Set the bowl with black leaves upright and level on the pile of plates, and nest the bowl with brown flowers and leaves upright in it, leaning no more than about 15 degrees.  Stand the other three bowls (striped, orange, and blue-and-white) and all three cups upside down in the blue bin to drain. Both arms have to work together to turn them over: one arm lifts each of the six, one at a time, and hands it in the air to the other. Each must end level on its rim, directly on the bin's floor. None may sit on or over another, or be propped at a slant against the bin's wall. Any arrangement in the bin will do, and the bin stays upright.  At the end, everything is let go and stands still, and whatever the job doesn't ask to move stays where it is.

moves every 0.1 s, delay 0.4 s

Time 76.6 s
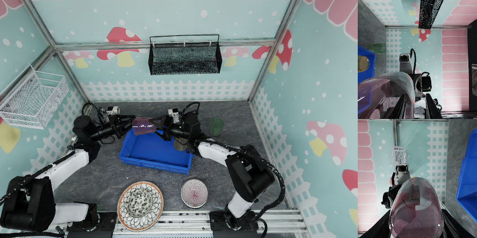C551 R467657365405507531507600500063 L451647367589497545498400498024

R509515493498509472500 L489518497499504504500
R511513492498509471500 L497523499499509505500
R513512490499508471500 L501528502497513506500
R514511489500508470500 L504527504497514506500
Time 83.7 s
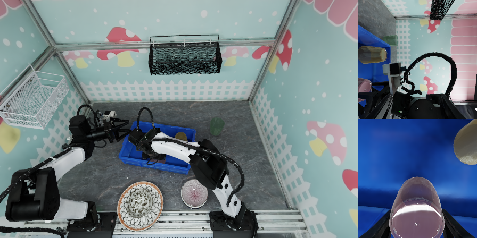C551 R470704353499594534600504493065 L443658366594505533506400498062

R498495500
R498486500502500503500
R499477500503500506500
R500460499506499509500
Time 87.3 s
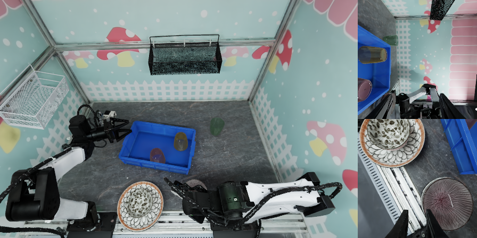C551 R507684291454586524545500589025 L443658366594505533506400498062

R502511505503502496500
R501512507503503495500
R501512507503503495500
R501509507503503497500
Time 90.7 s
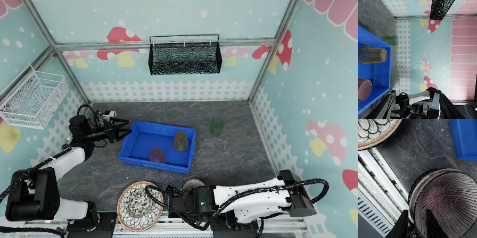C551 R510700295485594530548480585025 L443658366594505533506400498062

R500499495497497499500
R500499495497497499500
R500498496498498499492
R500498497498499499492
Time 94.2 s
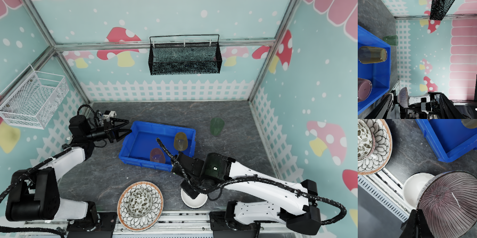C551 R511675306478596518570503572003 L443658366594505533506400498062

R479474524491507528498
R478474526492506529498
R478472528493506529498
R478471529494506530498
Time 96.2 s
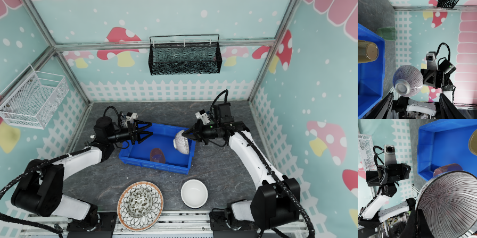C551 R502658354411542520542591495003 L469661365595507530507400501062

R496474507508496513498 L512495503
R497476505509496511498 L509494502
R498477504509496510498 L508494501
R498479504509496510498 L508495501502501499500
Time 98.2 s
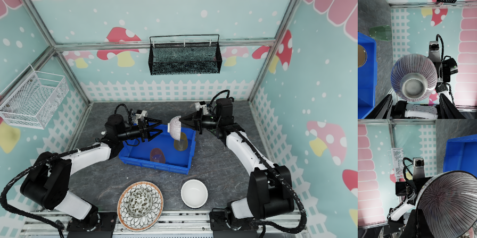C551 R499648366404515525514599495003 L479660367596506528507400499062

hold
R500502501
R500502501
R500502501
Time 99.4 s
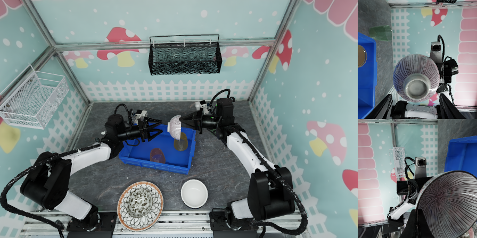C551 R499647365404514525514599497003 L479659367596506528507400499062

L502500500500502500500
L504500500500503501500
L506500500500504502500
L507499498500506502500
L509501497500507503500
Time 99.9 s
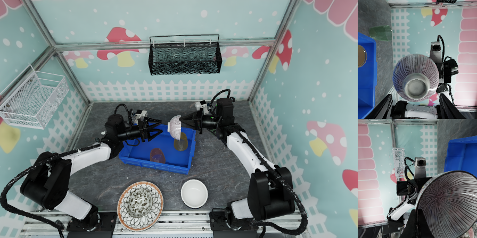C551 R499647365404514525514599497003 L479660367596506528507400499062

L511504496499507503500
L512505495499507503500
L512506494499506502500
L510505495499506502500
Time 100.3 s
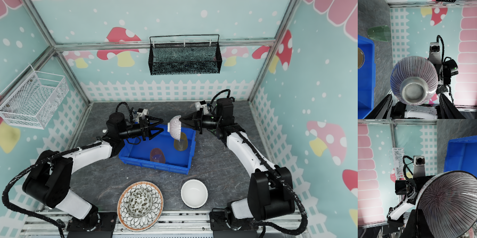C551 R499647365404515525514599496003 L481659368596506527507400498062

L507504496499505502500
L506502496500504501500
L507502496500504501500
L509503495500505501500
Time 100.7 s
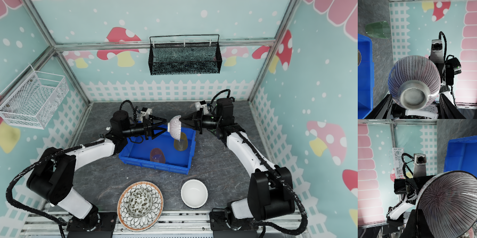C551 R499647365404515525514599496003 L484659368597508523508400498062

L507502497500504501500
L504501497500503501500
L501501497
L501501497500503501484
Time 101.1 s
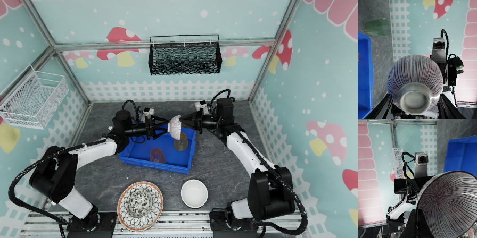C551 R499647365404515525514599496003 L487660367598508520509400499062

L501502497500503501484
L501502497500503501491
L501501496
L501501496
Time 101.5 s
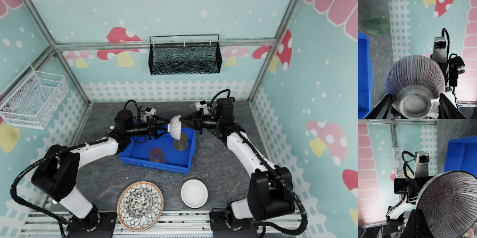C551 R499647365404515525514599496003 L488660368598508519509400499058

L500501496
L500501497500502500480
L500501497500502500480
L501501497500501500486
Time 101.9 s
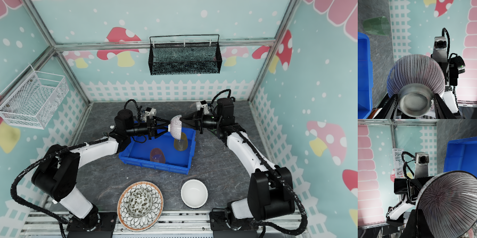C551 R499647366405515526514599496003 L488660368598509519509400498046

L501501497500501500486
L501501497500501500486
L501501497
L501501497
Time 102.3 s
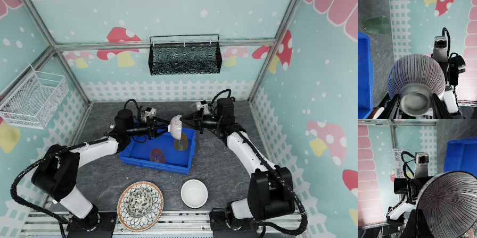C551 R500647366405515526514599496003 L488660368598509518509400498041

L501500497
L501501497
L501501497
L501501497
L501501497
L501501497
L501501497
L500501497
L501501498
L501501498
L501501498
R499500500501499500522 L500501498
R499500500501500500522 L500501498
R500501500500500500516
R502504501 L499497503
R502504501 L499497503
R502504501 L499497503
R511503498499504500500 L498498503501498502490
R521501496500507500500 L497499504502498504490
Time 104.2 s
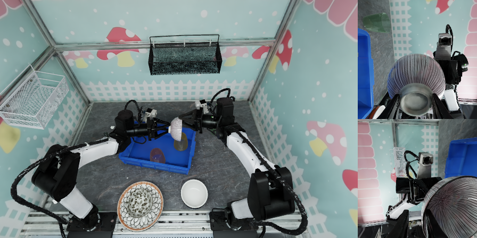C551 R499646366404514525514599499024 L488661366598509517510400498041

R527504486501508497500 L494500506505497508490
R530503478502509494500 L490498509508495512490
R523507470502506489500 L485498513511493515490
R515519464498503485500 L483500516512491517490
R507537461491501481500 L482494520515490517490
R503546460487500478500 L481489522517489517490
R500546455488499476500 L480486522518490518490
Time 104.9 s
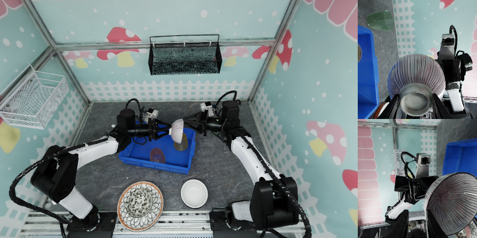C551 R504645362406514531515599502024 L489663364598516514517402495041

R500544452489498474500 L480487522519490518490
R502543452491498472500 L479489522518491520490
R503543453493497471500 L479490522518492520490
R505544454494497469500 L479489521518493521490
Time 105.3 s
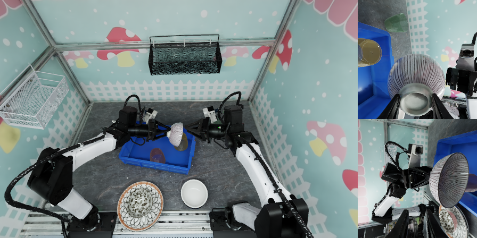C551 R505649352409527531530595504024 L486667365593532516534407488041

R507543454496497469500 L480490520518494521490
R509542457498497468500 L480492520517495522490
R511540459499498468500 L479494520516496523490
R513540462501498468500 L479495521516496523490
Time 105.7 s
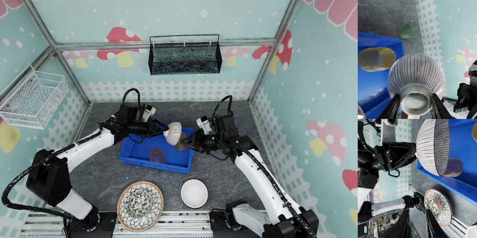C551 R501658337417550524552585506024 L483667368585547522552418476041

R515539464503499468500 L479500521514496523490
R518537467505500469500 L479505521513497524490
R519536469506500469500 L478506522512497525490
R521537471508501470500 L478504522512498525490
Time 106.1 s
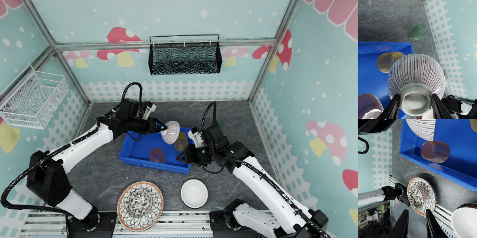C551 R498666324429568519571569517024 L480665369576559527565433464041

R522537473510500470500 L477502522512499525490
R522539476511500470500 L477502521512499525490
R524541480512501469500 L476503520512500525490
R525543482514501468500 L476504520511500525490
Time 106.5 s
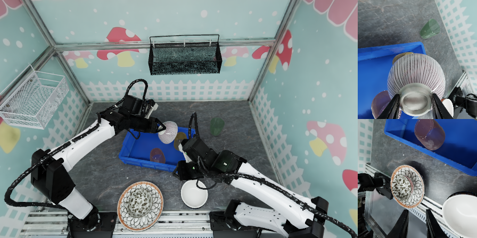C551 R496671313441579519580553529024 L478667370565570529574449457041

R527540486514501469500 L476505520510499524490
R529533495512503474500 L479503519509498519490
R531530503511505476500 L480504518508497517490
R531528507510506477500 L481505518507496516490
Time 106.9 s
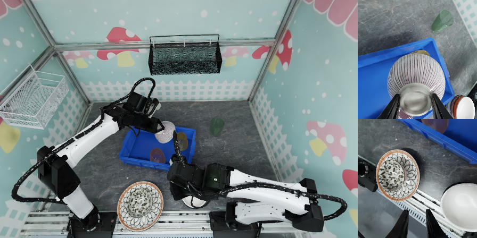C551 R493677301454586522584534543024 L476668372552579532580468448041

R531528506509504477500 L483504520507496515490
R531526506509504478500 L483503520507495513490
R531520507508503481500 L483500519506495511490
R531519509507504482500 L484500518506494509490
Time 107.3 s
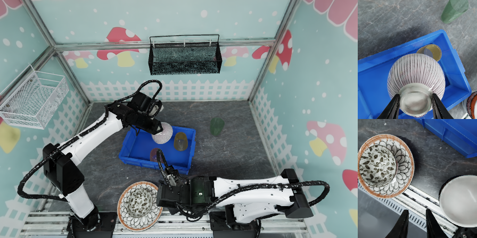C551 R493684295467590528586516549024 L474671372541585532580483443041

R532519512506504482500 L486500518505494508490
R533519512506504481500 L487502517505494508490
R534520512506504481500 L488504517504494508490
R534518512505504482500 L488502517505493507490
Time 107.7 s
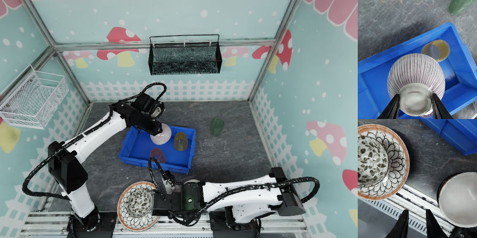C551 R493689294475592532587506549024 L472674373533589532580492440041

R534515512505504483500 L488499517505493506490
R533513511505504484500 L487495517506493505490
R533512511505504485500 L487495517506493505490
R533511511505504485500 L487495517505493504490
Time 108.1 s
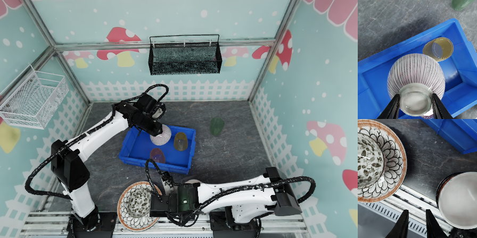C551 R494692294480592532587502549024 L473677374531590531579494439041

R533510511505504485500 L487495516505493504490
R530509509505503486500 L488495515505494504490
R524506507503502489500 L491496510504495503490
R518503504502501492500 L493498508502496502490
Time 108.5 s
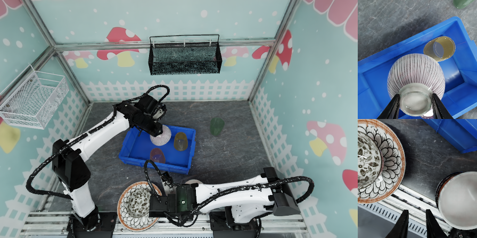C551 R494693295481593533588501548024 L473677374530590532580495440041

R511501502501500495500 L495500505501497501490
R507501500 L497500503
R503500499 L498500501
hold
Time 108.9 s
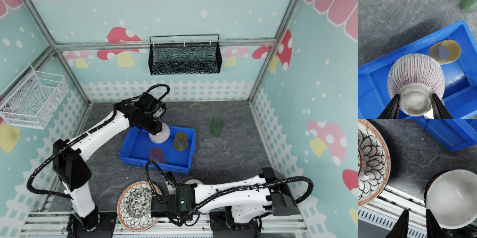C551 R499695297490593536589492546024 L471675376526590536581500442041

hold
hold
hold
hold
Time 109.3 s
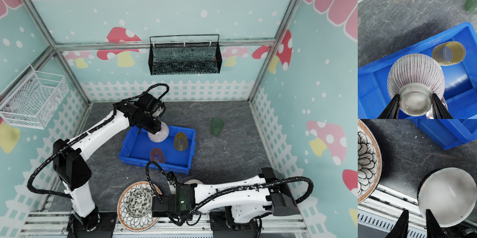C551 R502695297494593537588488545024 L470675377524590537582501443041

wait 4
R499504501501501499500 L498507500498500501490
R500508502503502497500 L495514500497500502490
R501514504503503494500 L496526501495500504490
R503520505503503490500 L498538501492501505490
R504521506503503489500 L502548501491501507490
R505519506502503490500 L505551501490502507490
R504514505502503492500 L507548501491502506490
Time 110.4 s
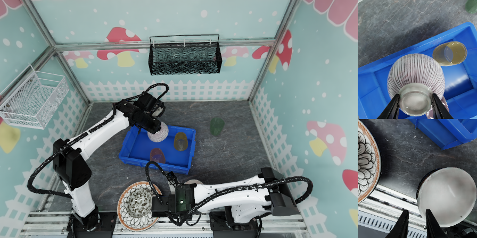C551 R502696298495592538589486544024 L469676378524590537583501444041

R504510505502503494500 L508542501492503505490
R503506504502502496500 L507526500495503503490
R503504504501502497492 L509519500497503502490
R502502503501501498492 L510514501498503501490
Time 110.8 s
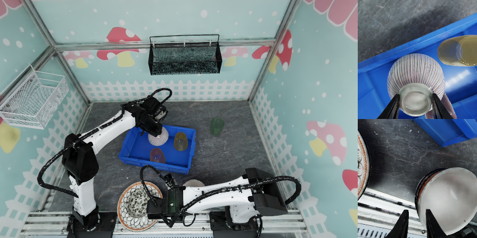C551 R503702299506592539587476543024 L470691380517594528583501445041

R502502503501501498495 L510514501498503501490
R502502502501501498492 L508516500497503502490
R502502502501501498492 L507516498496503502490
R502502502 L507513497497503502490
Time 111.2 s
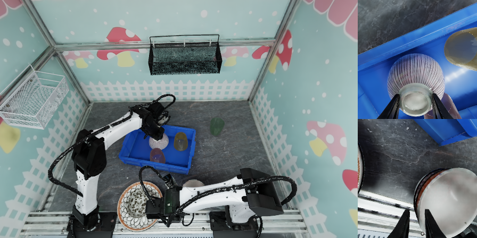C551 R503703299508591540587474542019 L470699380514596523583501444041

R501501501 L506510496497503502490
R501500501501500500492 L506510496497503502490
R501500500500500500492 L507510496498503502490
L507511497498503502490
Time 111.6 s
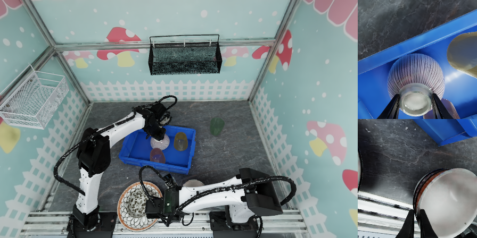C551 R503703299509591540587473541008 L471703382513597522583501444041

L506509497498503501490
L505506496498502501490
L505504496
L505503496
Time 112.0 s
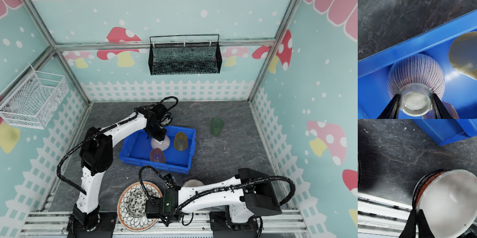C551 R504704300510591540587473541004 L472706382512597520583501444041

L505504496
L505504496
L504503496
L503503496
L501503497
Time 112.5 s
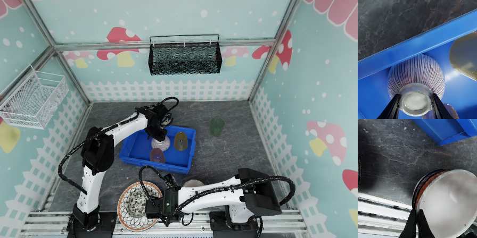C551 R504704300510591540587473541004 L472707382511598519583501444041

L499503497
L499503498
L499503498
L499503498
